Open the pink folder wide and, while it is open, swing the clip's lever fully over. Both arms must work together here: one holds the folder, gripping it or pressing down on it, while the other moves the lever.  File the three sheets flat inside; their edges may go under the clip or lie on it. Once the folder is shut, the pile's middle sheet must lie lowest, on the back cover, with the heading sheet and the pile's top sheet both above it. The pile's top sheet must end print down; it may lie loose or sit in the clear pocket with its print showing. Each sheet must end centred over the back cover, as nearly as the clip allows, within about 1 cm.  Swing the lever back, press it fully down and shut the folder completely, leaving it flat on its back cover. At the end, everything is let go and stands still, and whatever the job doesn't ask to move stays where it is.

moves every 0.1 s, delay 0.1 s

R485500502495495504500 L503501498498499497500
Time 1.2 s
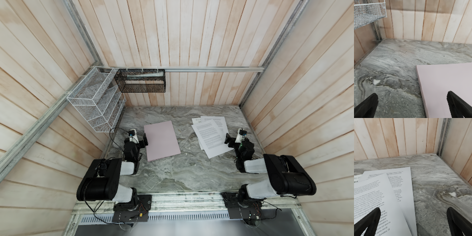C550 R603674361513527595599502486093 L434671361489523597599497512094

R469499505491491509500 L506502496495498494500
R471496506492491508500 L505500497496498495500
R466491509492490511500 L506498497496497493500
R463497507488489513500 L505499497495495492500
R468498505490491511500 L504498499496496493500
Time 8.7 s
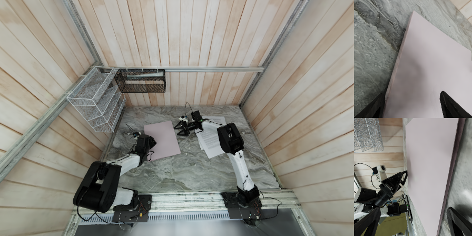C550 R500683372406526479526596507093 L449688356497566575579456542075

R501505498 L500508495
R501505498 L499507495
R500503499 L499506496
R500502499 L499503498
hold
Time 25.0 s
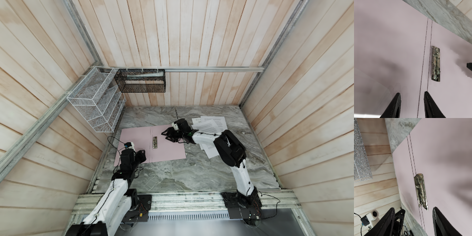C550 R478682362414548516546588490053 L443684336507563577588459525032

R499524501501501497500 L516496530504503524494
R499524501501501497500 L515497524504503521500
R499526500500501497500 L511497520504501518500
R500526500500501497500 L504495515504499513500
R500527500500501496500 L503496513504499511500
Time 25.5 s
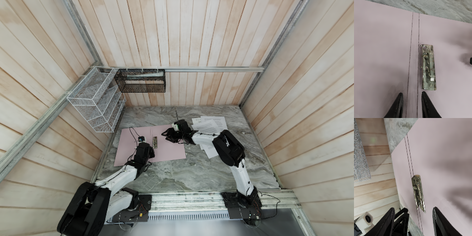C550 R478683362413547517546588490053 L453687344499566575597483516026

R500527499499501496500 L503497510503500509500
R500527500499501496500 L506499509502501509500
R500527500499501496500 L506499509501501508500
R500527500499501496500 L506499508502501507500
R500527499499501496500 L505499508501500506500
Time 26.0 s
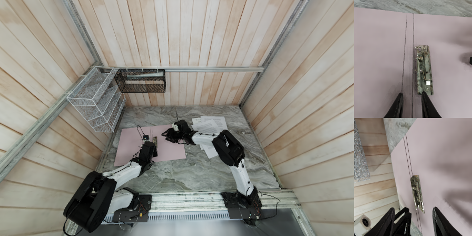C550 R478684362413547517546588490053 L456688346494565575599493513026

R500527499500501496500 L505500506501500506500
R500524499500501497500 L505500507501500506500
R500517500 L502500505501500505500
R499512501 L499499504501499504500
R499512501 L498497503502499503500
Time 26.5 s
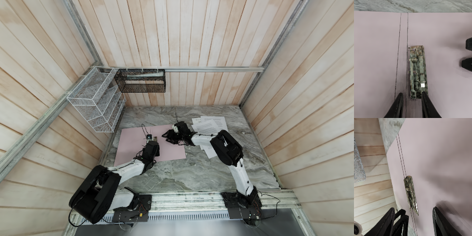C550 R478688362414548517547588490053 L459689348493566575599498511026

R500513500 L498497503502499502500
R500514500 L499498503
R500512500 L499498503
R500508500 L499498502
R501505500 L499499502
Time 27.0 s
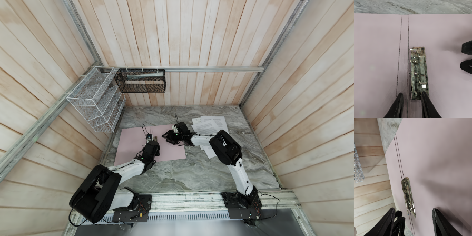C550 R478690362414549518548587490053 L458688348492565576599500511026

R501505499 L500499501
R501504499
R501505499
R501505499
R501504499
